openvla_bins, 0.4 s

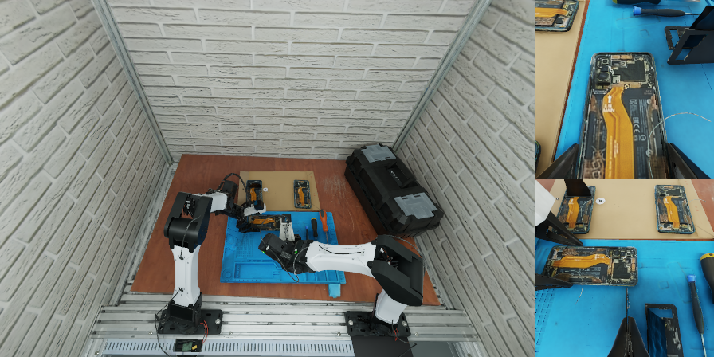R 64 221 872, -1 -17 99, 100 -2 1, 1. L -42 184 986, 76 43 49, -1 76 -65, 78. Camera 894, 2 -64 -77

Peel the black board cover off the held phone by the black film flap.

129 131 126 127 128 128 0 128 120 119 128 127 129 99
